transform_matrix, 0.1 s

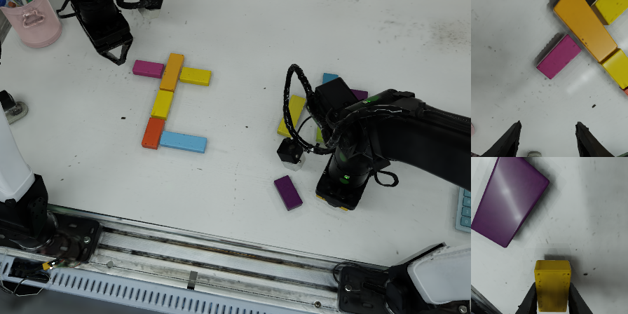R 158 -185 27, -2 -3 -100, 95 -30 -1, 28. L 347 262 90, -1 1 -100, -73 -68 0, 54. Camera -131 -61 720, 43 8 -90, 18 -98 0
right matrix: 0.305 0.952 -0.020 0.158 0.952 -0.305 -0.025 -0.185 -0.030 -0.012 -0.999 0.027; gripper: 0.028
left matrix: 0.679 -0.734 -0.006 0.347 -0.734 -0.679 0.007 0.262 -0.009 -0.001 -1.000 0.090; gripper: 0.054

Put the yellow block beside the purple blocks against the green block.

right matrix: 0.519 0.855 -0.007 0.167 0.855 -0.519 -0.011 -0.180 -0.013 0.000 -1.000 0.055; gripper: 0.017
left matrix: 0.680 -0.734 -0.007 0.347 -0.734 -0.680 0.007 0.262 -0.010 0.000 -1.000 0.091
